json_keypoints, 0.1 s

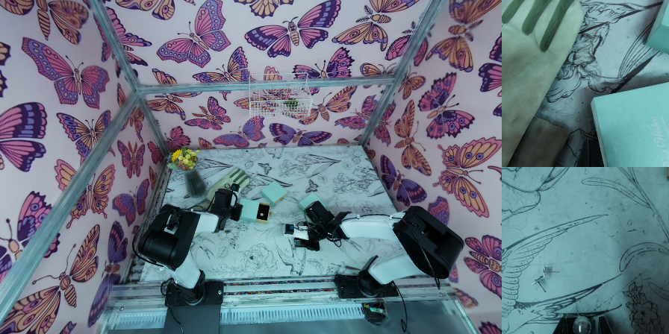R 171 -93 16, 5 50 -87, 99 -13 -1, 27. L 342 163 34, 64 -28 -71, -41 -91 0, 0. Camera -148 90 872, 65 0 -76, -3 -100 -2
{"right": {"points": [164.5, -152.5, 119.5, 147.5, -89.8, 15.9, 194.4, -95.7, 15.4]}, "left": {"points": [265.4, 196.9, 120.1, 337.9, 153.6, 34.3, 346.1, 171.9, 34.3]}}

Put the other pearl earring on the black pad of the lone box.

{"right": {"points": [164.5, -149.7, 116.7, 151.2, -89.0, 12.0, 192.5, -94.8, 11.7]}}
